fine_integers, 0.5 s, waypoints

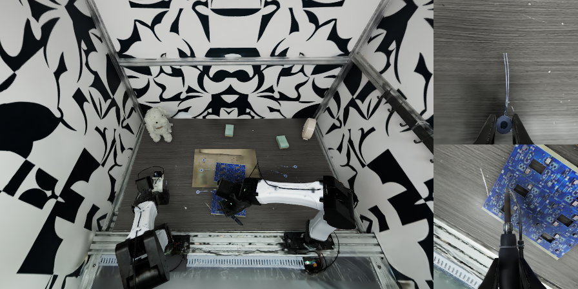R 117 38 89, 3 24 -97, 45 -87 -20, 23. L 222 349 30, 52 -3 -85, -2 -100 3, 16. Camera -131 93 900, 60 -2 -80, -3 -100 0
11668,3829,8893,-28286,-6645,-1281,2259,22192,34934,3019,29951,-159,8396,1618

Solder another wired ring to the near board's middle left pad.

11668,3832,8895,-28274,-6670,-1272,0,23356,34395,4337,29561,-1789,9339,1274
